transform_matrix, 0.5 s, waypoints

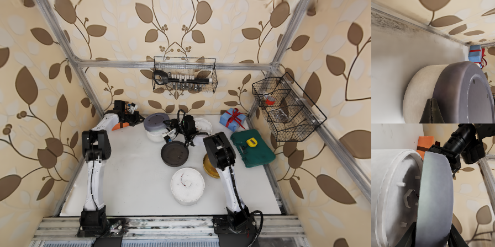R 527 41 131, 48 86 -16, 6 14 99, 38. L 602 192 93, 40 -72 -57, -9 -64 76, 0. Camera -117 -52 863, 66 -3 -75, -3 -100 2
right matrix: -0.874 0.065 0.482 0.527 0.487 0.143 0.862 0.041 -0.013 0.988 -0.156 0.131; gripper: 0.038
left matrix: 0.914 -0.085 0.396 0.602 0.253 -0.642 -0.723 0.192 0.316 0.762 -0.566 0.093; gripper: 0.000

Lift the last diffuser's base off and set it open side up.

right matrix: -0.872 0.066 0.485 0.526 0.489 0.140 0.861 0.041 -0.012 0.988 -0.155 0.149; gripper: 0.020
left matrix: 0.911 -0.100 0.399 0.598 0.251 -0.635 -0.731 0.190 0.327 0.766 -0.554 0.115
